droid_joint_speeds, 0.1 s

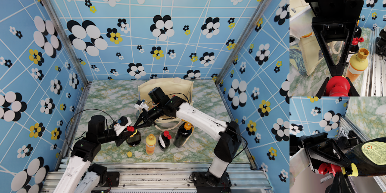R joints 47 103 94 -43 -60 46, 194 105 269, -41 82 -40, 11 -39 -91, 0. L joints -17 39 41 -34 43 23, 182 128 250, 39 -83 -39, -90 -43 1, 26. Camera -112 63 898, 62 0 -79, 0 -100 0

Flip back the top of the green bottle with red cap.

[-0.01, 0.01, 0.00, 0.01, -0.03, 0.02, 1.00, 0.11, 0.07, 0.05, -0.08, 0.16, 0.13, 1.00]
